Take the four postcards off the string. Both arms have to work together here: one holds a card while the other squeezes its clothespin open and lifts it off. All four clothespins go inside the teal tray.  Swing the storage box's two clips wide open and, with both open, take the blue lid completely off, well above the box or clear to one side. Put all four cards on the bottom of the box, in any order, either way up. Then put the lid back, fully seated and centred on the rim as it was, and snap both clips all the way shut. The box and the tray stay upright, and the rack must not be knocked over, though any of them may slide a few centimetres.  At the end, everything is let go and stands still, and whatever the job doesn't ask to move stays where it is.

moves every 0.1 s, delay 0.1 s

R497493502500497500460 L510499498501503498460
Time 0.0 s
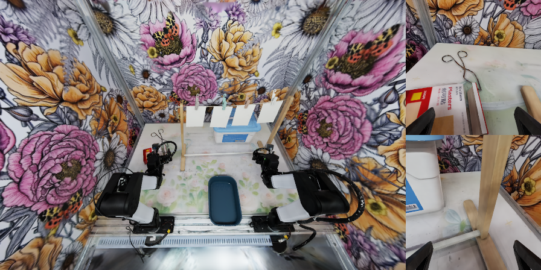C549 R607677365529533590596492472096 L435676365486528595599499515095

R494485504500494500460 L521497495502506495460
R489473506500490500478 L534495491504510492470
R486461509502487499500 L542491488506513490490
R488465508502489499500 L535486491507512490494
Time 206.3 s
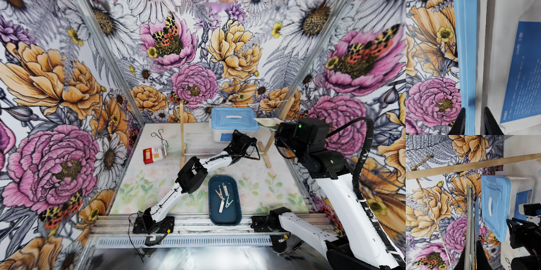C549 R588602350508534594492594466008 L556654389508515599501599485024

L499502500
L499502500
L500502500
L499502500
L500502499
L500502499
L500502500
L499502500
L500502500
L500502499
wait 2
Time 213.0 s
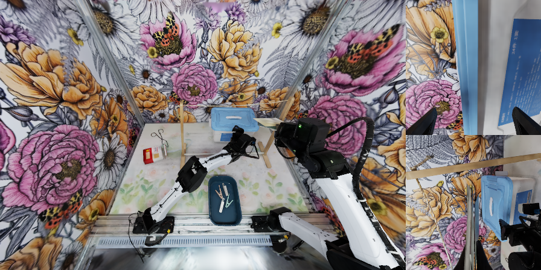C549 R588602350508534594492594466008 L556656391508518598499598482091

L503496506503499499500
L502498505503499499500
L502499505
L501499504
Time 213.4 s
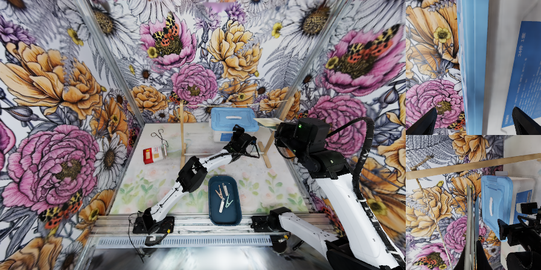C549 R588602350508534594492594466008 L556654392508517598500599483091

L501498503
L500496502
L499496502
L499497501
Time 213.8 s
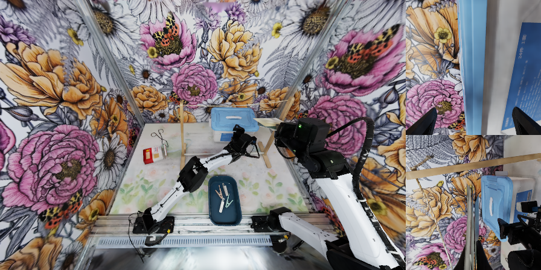C549 R588602350508534594492594466008 L557655392508515598500599484091

hold
hold
hold
L499500502500500500460
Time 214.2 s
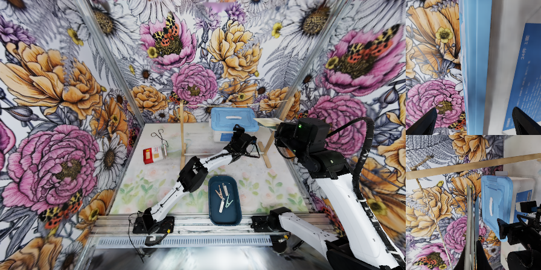C549 R588602350508534594492594466008 L557654392508515599500599485091

L499501503500500500460
L499501503500500500460
L500502502499500500468
L501503501499501500478
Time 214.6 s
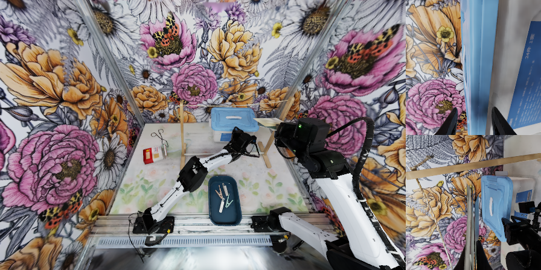C549 R588602350508534594492594466008 L556653393508515599501599485034

L501504500499501501493
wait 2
L501499500
L501496500
L501493500
